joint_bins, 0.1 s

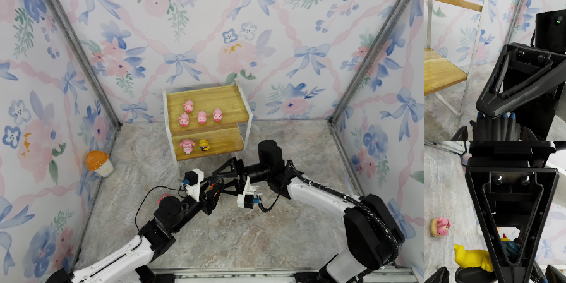R joints 33 95 61 13 -65 -98, 267 48 241, -17 97 -16, 18 19 97, 82. L joints -42 57 23 33 3 -14, 259 59 250, 70 -71 -2, -68 -69 25, 48. Camera -79 63 907, 61 1 -79, -1 -100 -2

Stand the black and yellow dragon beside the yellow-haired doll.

121 120 123 119 130 133 228 125 134 130 132 118 130 120
